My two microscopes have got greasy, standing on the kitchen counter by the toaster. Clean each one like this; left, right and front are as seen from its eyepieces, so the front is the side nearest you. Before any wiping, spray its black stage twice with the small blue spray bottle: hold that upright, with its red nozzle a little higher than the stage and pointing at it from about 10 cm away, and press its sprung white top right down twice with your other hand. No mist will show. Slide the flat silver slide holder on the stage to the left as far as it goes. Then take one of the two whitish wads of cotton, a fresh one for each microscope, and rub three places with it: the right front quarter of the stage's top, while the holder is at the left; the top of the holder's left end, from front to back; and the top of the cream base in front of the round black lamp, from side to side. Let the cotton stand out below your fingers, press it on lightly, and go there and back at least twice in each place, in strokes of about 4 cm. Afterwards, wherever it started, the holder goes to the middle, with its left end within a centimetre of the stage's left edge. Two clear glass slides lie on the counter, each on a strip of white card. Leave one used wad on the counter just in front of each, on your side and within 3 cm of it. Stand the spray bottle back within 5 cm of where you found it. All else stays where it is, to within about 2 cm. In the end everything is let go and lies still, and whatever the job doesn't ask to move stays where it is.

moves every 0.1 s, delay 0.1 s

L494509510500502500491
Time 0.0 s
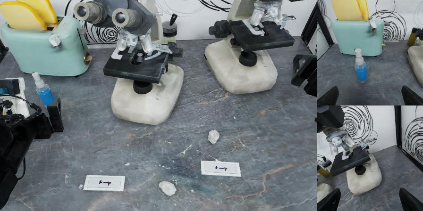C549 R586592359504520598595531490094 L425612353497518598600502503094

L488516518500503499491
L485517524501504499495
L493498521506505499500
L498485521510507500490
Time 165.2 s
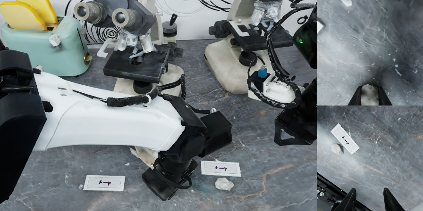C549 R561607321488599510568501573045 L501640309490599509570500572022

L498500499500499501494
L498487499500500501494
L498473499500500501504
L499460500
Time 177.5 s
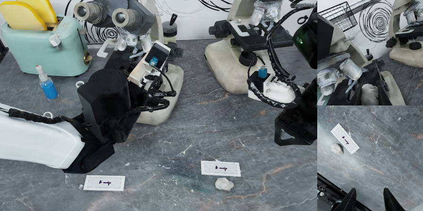C549 R561607321488599510568501573045 L496589358534501594585543469022

L508493496
L508480496
L507481496
L506482495
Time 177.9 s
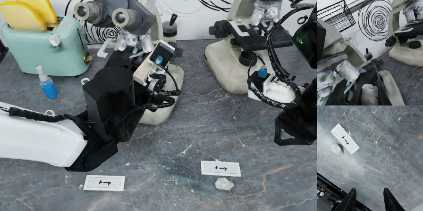C549 R561607321488599510568501573045 L497589358533505594583545468022

L506482495501501497500
L506481496502501496500
L506481496502501496500
L506481496502501496500
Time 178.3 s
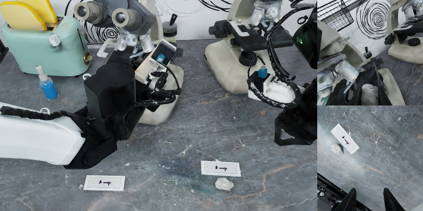C549 R561607321488599510568501573045 L497589358533507594583546468022

L505481496502501495500
L503482498503500495500
L500482501503500495500
L499484502504499495500
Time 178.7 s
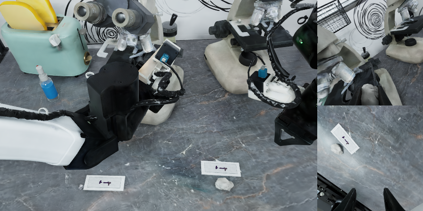C549 R561607321488599510568501573045 L499588357535508593582546466022

L499488501503500496500
L499492501502499497500
L499495501
L499495501
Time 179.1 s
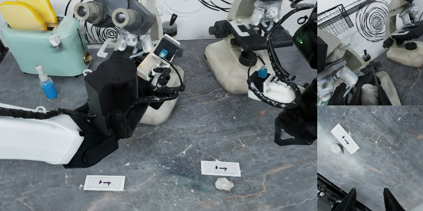C549 R561607321488599510568501573045 L499585357535505594583544466022

L499496501
L499498501
hold
hold
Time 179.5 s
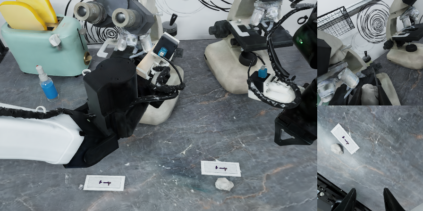C549 R561607321488599510568501573045 L499584357535504594584543467022

hold
hold
L496501485500504501500
L493502471500509501500
L490505457500512501500
